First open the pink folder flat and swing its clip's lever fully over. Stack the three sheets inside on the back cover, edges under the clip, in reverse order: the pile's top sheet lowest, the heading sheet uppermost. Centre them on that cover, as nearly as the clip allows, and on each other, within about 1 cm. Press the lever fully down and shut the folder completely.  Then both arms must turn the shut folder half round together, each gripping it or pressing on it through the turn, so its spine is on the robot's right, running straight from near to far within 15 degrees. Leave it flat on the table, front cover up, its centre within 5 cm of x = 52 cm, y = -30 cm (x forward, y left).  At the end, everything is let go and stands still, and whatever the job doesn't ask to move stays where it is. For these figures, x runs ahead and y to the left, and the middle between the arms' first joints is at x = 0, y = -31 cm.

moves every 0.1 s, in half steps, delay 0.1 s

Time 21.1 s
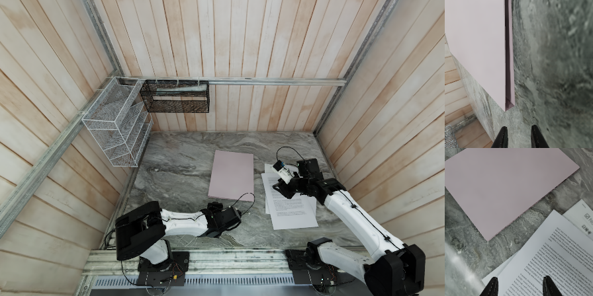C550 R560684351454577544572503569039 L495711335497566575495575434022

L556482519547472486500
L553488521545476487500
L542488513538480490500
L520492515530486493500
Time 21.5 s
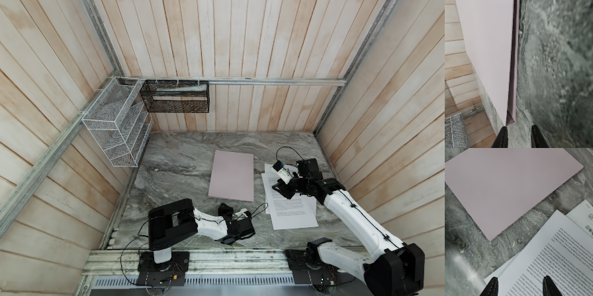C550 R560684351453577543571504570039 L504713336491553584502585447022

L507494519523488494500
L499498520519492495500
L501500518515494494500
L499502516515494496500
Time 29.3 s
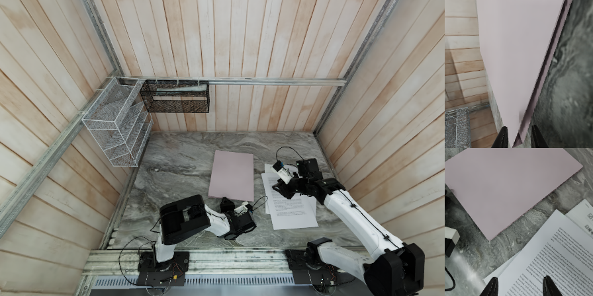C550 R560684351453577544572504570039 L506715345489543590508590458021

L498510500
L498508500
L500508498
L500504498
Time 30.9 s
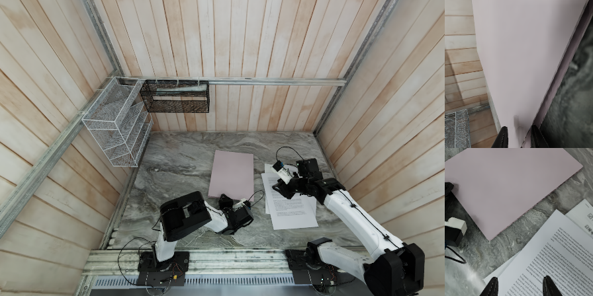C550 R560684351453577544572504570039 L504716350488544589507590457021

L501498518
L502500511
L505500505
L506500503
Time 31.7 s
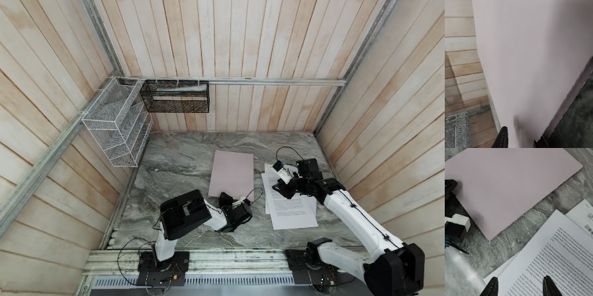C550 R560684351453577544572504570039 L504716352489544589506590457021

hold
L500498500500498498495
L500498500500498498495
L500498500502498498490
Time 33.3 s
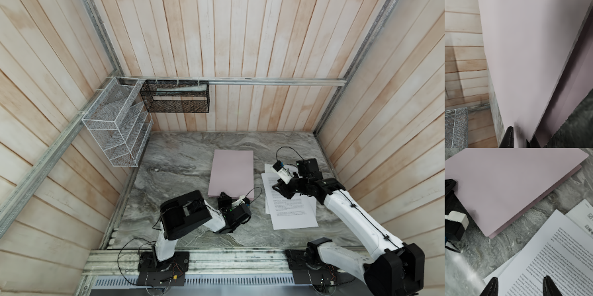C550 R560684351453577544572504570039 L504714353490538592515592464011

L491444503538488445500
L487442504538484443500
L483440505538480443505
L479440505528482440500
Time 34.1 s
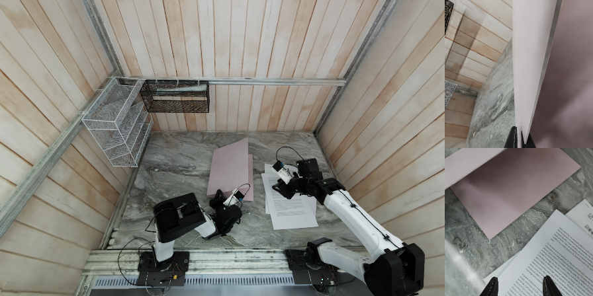C550 R560684351453577544572504570039 L500703353494522597561578486005

L467462501496500437500
L466470498494504440500
L466474498494504440500
L467478501492506442500
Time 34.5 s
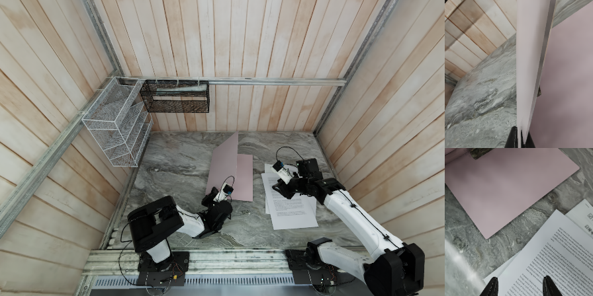C550 R560684351453577544572504570039 L493697354500525597583554486004

L469482501492508442500
L471486501491510444500
L472488499491510444500
R474502508492508511500 L474492500491512444500
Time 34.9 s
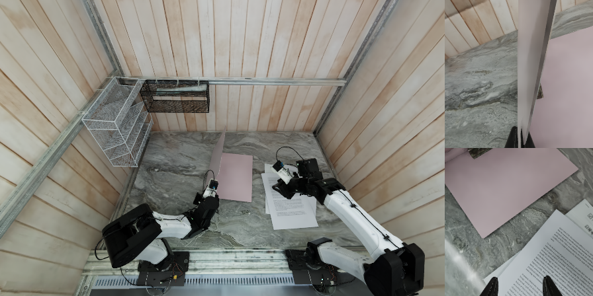C550 R560684351453577544572504570039 L486694355508529595595526484004

R449502516484516522500 L476494500491512444500
R427502522479524529500 L476496500491514444500
R418492529478528535500 L478496500493514444500
R417482537482532537500 L480498501493514444500
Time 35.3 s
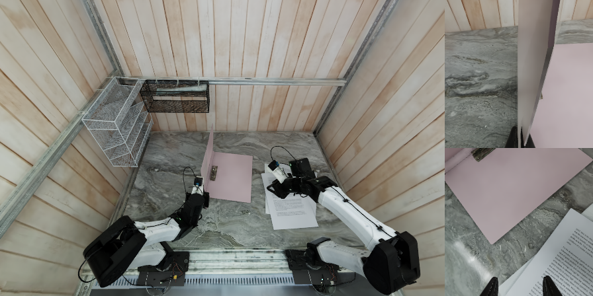C550 R553688351450578538575517564039 L478693356517531593598496483004

R417476545483534540500 L482502499493514444500
R413474546483534542500 L484506499493516444500
R411474546483534544500 L484510497493516444500
R409474546482534546500 L486512498491518446500
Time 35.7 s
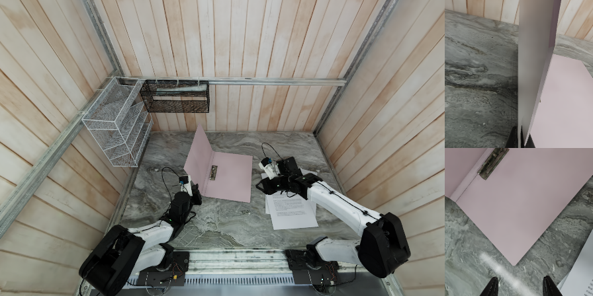C550 R541690354445575536580536548039 L471693358527529592593466484004

R407474545484532546500 L488516496491518448500
R405474545484532546500 L491520494486520449500
R405474547484532546500 L493524491484522449500
R405476547484532548500 L496528489482514452500
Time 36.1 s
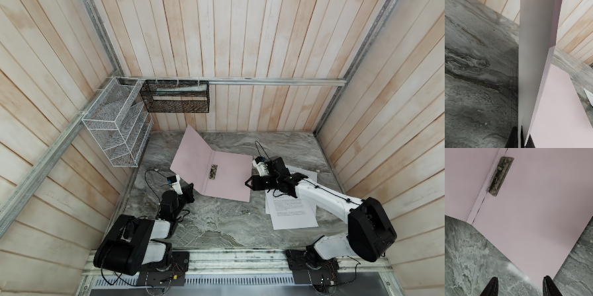C550 R529693358439570536579554529039 L463696360535526590579440486004

R405476549484532548500 L500534486477506456500
R407480549486532548500 L501538484472498459500
R407480549486532548500 L497546483468492462500
R408482552486532548500 L495554483462490463500
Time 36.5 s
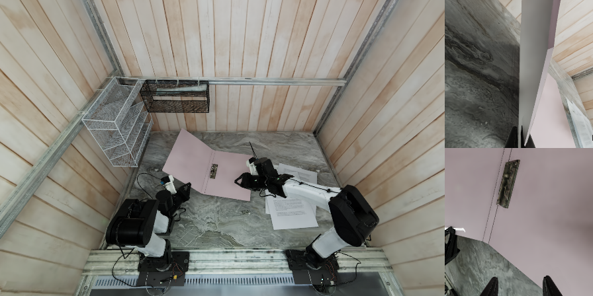C550 R517697362433564537571570508039 L460698362539523589562421493004

R410484554488532549500 L493562483455490466500
R434472546496524538500 L497554481463494478500
R440474543498522536500 L499560482459496481500
R446472544498522534500 L499564482458498483500
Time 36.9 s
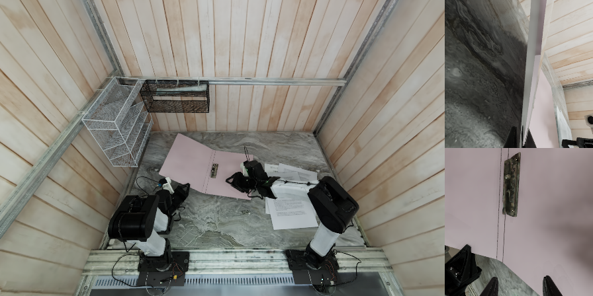C550 R506702365428558538559580490039 L457701363539527588546412507006

R444480543499522532500 L497566479456498484500
R456480533502516525500 L500562476463502490500
R462474530505514521500 L503560472466502494500
R464472531505512521500 L503558470470504499505
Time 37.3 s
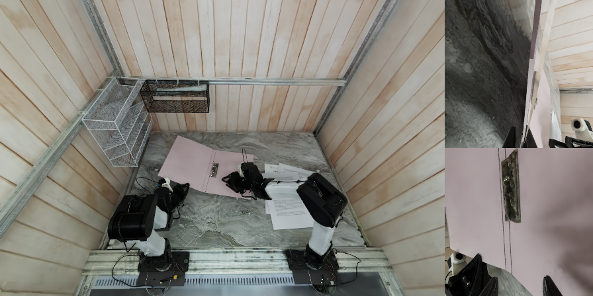C550 R501704368426553541549585480039 L456703365539531586537409516007

R466476531505512519500 L505558470471504501500
R469482527505510517500 L505554470473506502500
R471482526505510517500 L507552471475506502500
R469478525507510517500 L507550471475506502500
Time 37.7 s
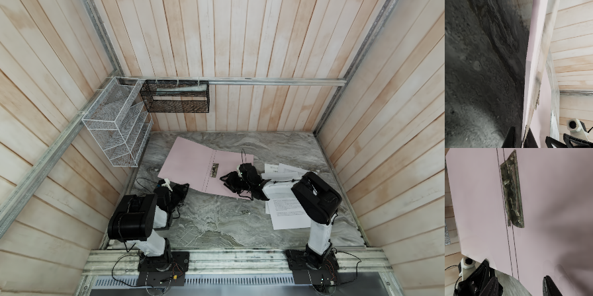C550 R499706369425550543543586474039 L455704365539534585534408521008

R469478525508510515500 L507550471475506502500
R471476526508508513500 L507550471477508502500
R476472524508506512500 L507548471479508503500
R480468523511504510500 L509546469479508505500
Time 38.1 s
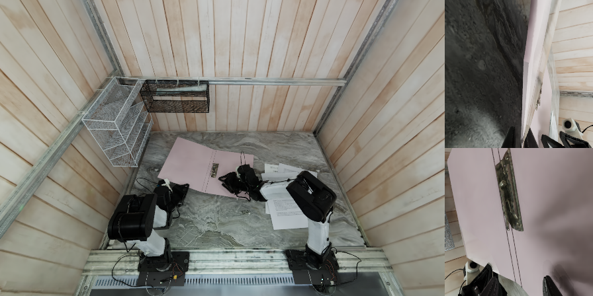C550 R497707370425548545539587470039 L455705365539536585532408524008

R483470519511504508500 L509544469481508505500
R485472518511502506500 L509544469481508505500
R485472518511502506500 L507542471483508505500
R485472518511502506500 L509540471483508505500
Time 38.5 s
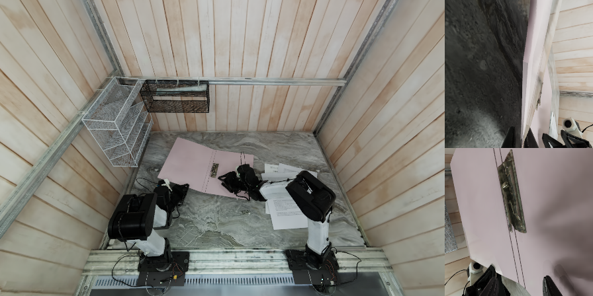C550 R496707371425547545537588470039 L455705365539536585532408524008

R487476514511502506500 L509538473483508505505
R492486509508502503500 L508534475485506504500
R497496504 L508526479489504502500
L506514487494504501505
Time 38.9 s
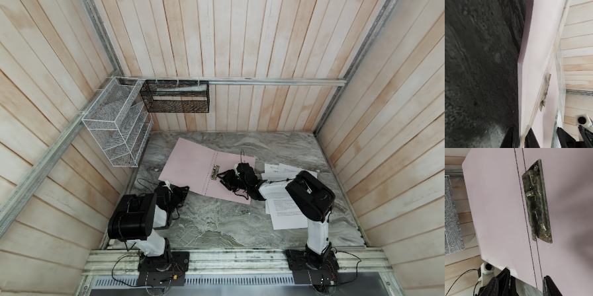C550 R494703373424543548534590474039 L455708363540541582534410528010

L504512490
L501510492
L501508494
L499506496
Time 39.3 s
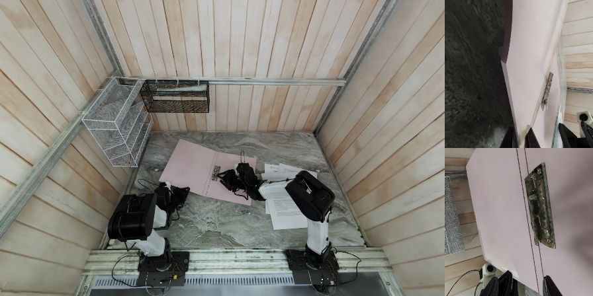C550 R494704373424543549534590474039 L456709362541542581534411529010

L498506498
L498504498
L498504500
L498504500
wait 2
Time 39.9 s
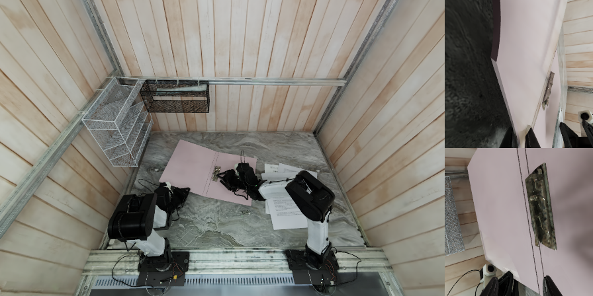C550 R494704373424543549534590474039 L456710362542542580534411529011

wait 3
R485510506
R472518511
R474518510
R481524507
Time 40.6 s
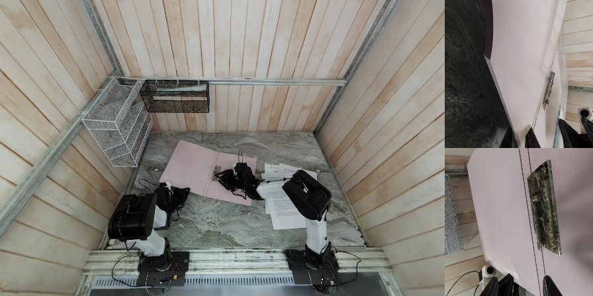C550 R491705374424543548535590474039 L456710362542543580535411529011

R488522508
R488522510
R490518509
R495512505
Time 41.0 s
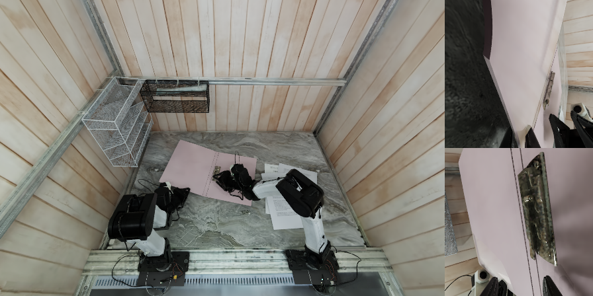C550 R489709375424544548536590474039 L456710362542543580535411529011

R497506506
R499506506
R499508504
R499510504
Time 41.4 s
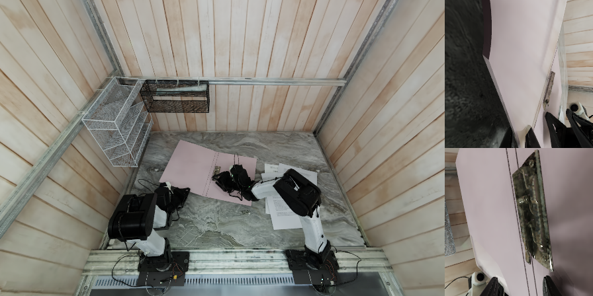C550 R488711375424544548536590475039 L456710362542543580535411529011

R499512504
R499512504
R499512504
R499506504
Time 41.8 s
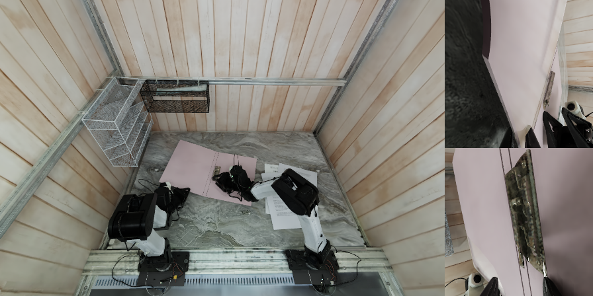C550 R488713375424544548536590475039 L456710362542543580535411529011

R500506502
R502506500
R502506500
R502506500
R502506500
R502506500
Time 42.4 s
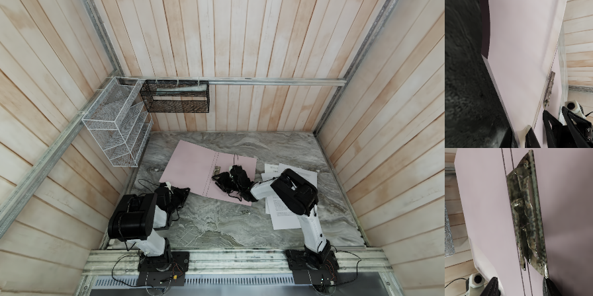C550 R488713376424543548535590475039 L456710362542543580535411529011

R502506500
R502506498
R502506498
R502506498
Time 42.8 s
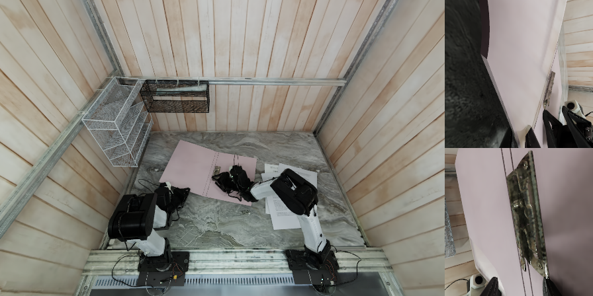C550 R488713376424542549534590475039 L456710362542543580535411529011

R502506498
R502506498
R502504498
R502502500
R498502502
R493502505
R488502508
R487502508
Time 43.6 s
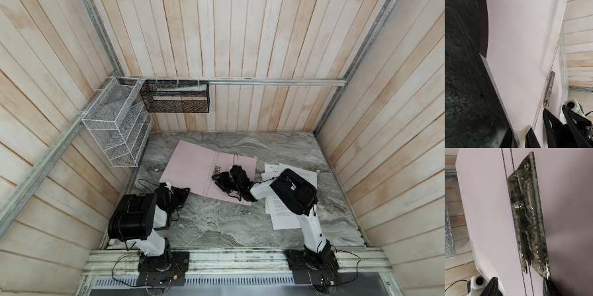C550 R487713377424542549534591475039 L456710362542543580535411529011

R487502506
R487502506
R485502506
R482502509
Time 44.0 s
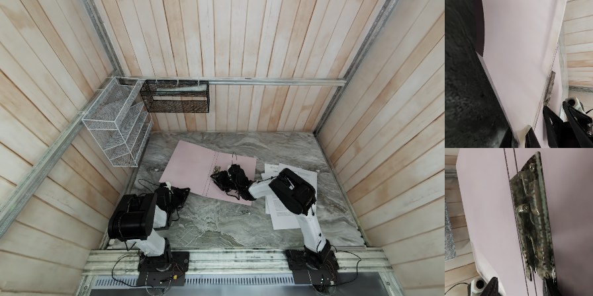C550 R486713378424542549534590475039 L456710362541543580535411529011

R485504506
R488506500
R492498497 L504498499
R497490493 L502498498
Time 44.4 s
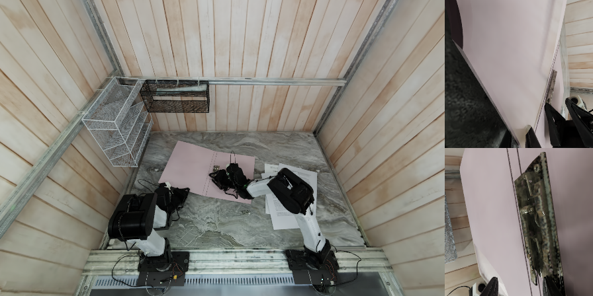C550 R484712379424542550534591475039 L455710362540544581536412530011

R496482501 L502498500
R495474507 L502496500
R495466515 L502498500
R496460522 L502496500500500498505
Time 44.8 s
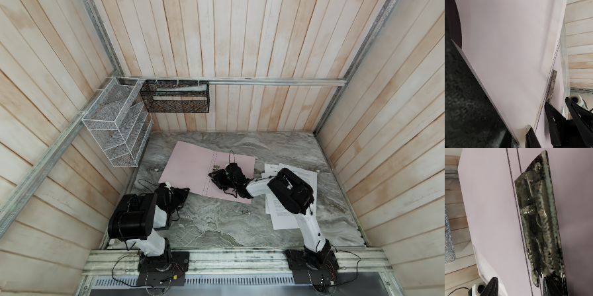C550 R483712380425544549535590474039 L455710362540544581536412530011

R498454526 L502496500
R499452528
R500458522 L502496502
R505466517 L500494502
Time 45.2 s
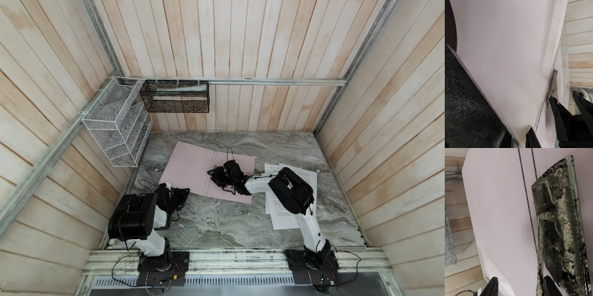C550 R481710382425545548536589473039 L456711361541544580535412531012

R506470511 L499494504
R506470511 L499494504
R506468511 L499494504
R506468511 L499494504
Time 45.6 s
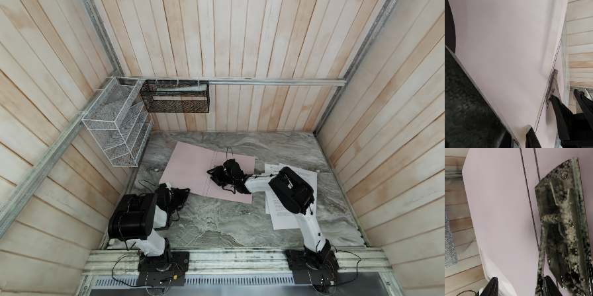C550 R481709382425545548536589472039 L456711361541544580535412531012

R506468511 L499494504
R502468511506500503500 L497494506
R495470503506500503500 L497494506
R492472499505498505500 L497494506
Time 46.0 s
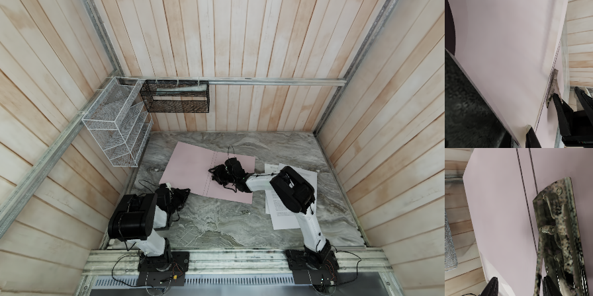C550 R483709384425546548536589472039 L456711361541544580535412531012

R492480497 L497494506
R496490497 L497494506
R496498497 L497494506
L497496504
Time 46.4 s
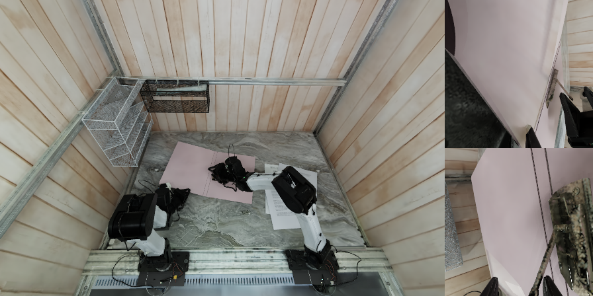C550 R483706384425544549535590473039 L456711361541544580535412531012

L497496504
R492494523502496500500 L497496504
R484490546500490500500 L497496504
R484492560500490500500 L497498504
R495522566495494495500 L497498504
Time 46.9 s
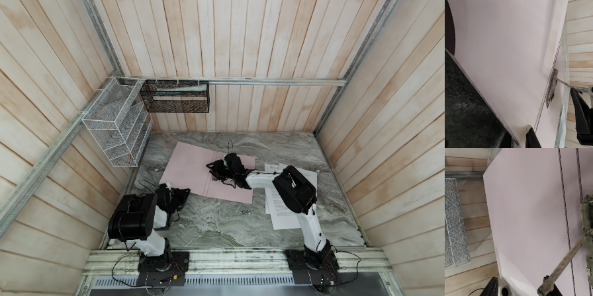C550 R479698388421538549532592479039 L456711361541544580535412531012

R512572551486498487500 L497496504
R515598541481498483500 L497496504
R514600535480498485500 L497498504
R514590535484498487500 L497498504
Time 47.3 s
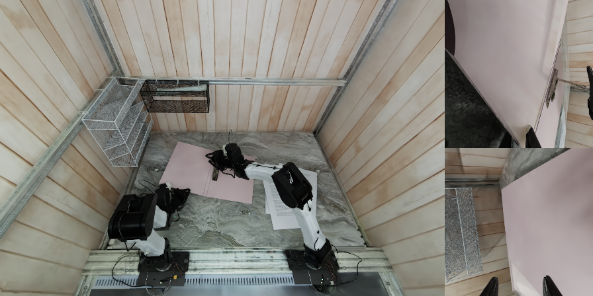C550 R479695399421536549531593481039 L456711361541544580535412531012

R517584533486498487500 L497498504
R518590527486498487500 L497498504
R519590521486498489500 L497498504
R516588515486498489500 L500498502
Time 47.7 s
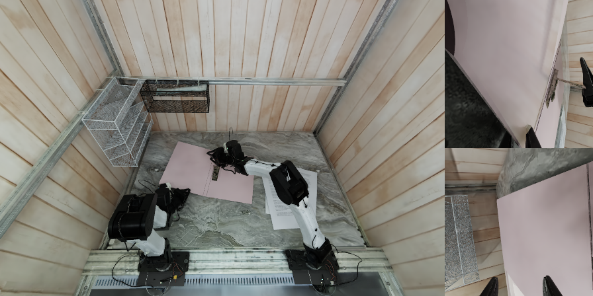C550 R481698406421537549531593480039 L456711361541544580535412531012

R515586509486498489500
R513582504488498490500
R512574500487500492500 L500496502
R511570498487500492500
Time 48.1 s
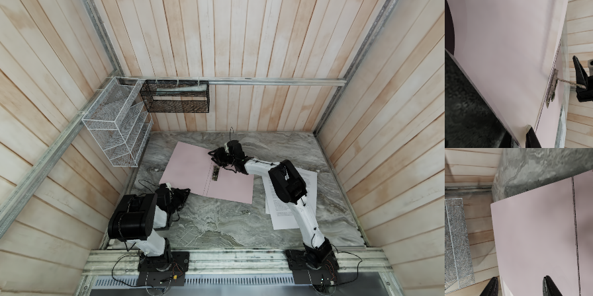C550 R482702408421538548532592480039 L456711361541544580535412531012

R509566497489500492500
R509566497489500492500
R521536483489500492500
R534508467487500492500
R546478453489500492500
R551432448492500497500
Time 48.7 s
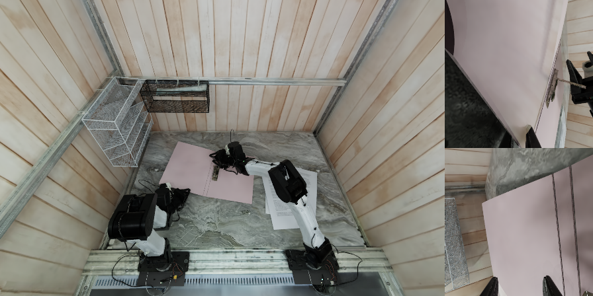C550 R485706405422543546535590476039 L456711361541544580535412531012

R534420467
R519444483
R510490489
R510526489493500495500
